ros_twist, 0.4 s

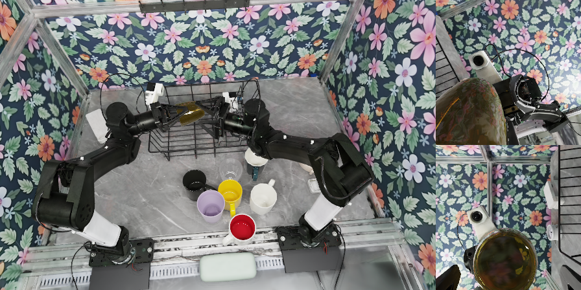R 353 18 261, 42 91 -2, -1 -2 -100, 95. L 343 67 295, 23 -97 8, -37 -1 93, 6. Camera -162 -8 885, 53 -3 -85, -8 -100 -2

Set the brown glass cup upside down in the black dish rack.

right_twist: {linear: {x: 0.009, y: 0.027, z: -0.001}, angular: {x: 0.01, y: 0.00, z: 0.01}}
right_gripper: {position: 0.095}
left_twist: {linear: {x: 0.000, y: 0.000, z: 0.000}, angular: {x: 0.00, y: 0.00, z: 0.00}}
left_gripper: {position: 0.000}
